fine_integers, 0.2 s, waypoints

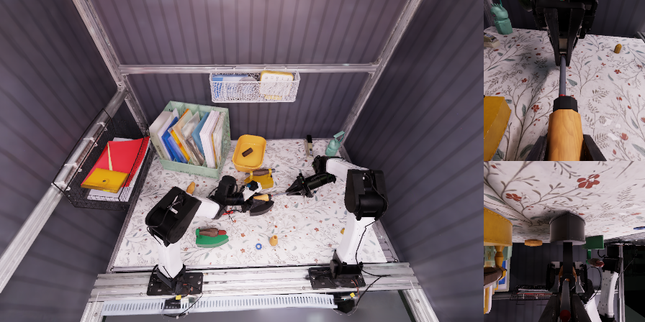R 324 -169 102, -13 86 -50, -99 -15 0, 8. L 301 -40 96, 15 -94 -31, -99 -16 2, 28. Camera -118 57 883, 63 -2 -78, -4 -100 0
32416,-16914,10152,-17267,14740,9905,765,30079,-4024,9621,15832,-13283,11271,2776

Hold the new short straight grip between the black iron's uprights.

32183,-16461,10097,-17260,14829,9936,0,30210,-3890,9787,15734,-13285,11304,1716
